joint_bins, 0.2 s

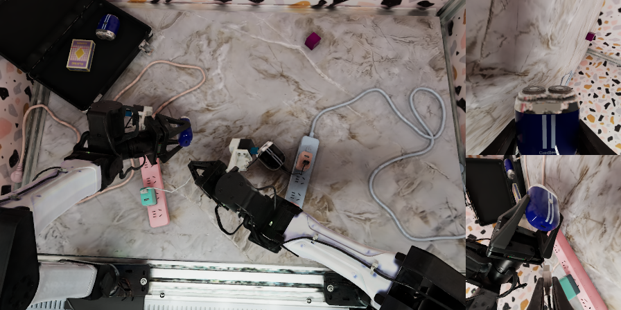R joints 59 101 49 25 3 96, 256 102 116, 51 73 -46, -32 -33 -89, 8. L joints -7 98 39 10 46 -71, 344 144 74, 38 -77 -51, 52 -28 81, 57. Camera 132 8 769, 23 2 -97, 4 -100 -1

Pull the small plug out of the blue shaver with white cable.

128 128 128 128 128 128 0 128 129 128 128 129 127 110
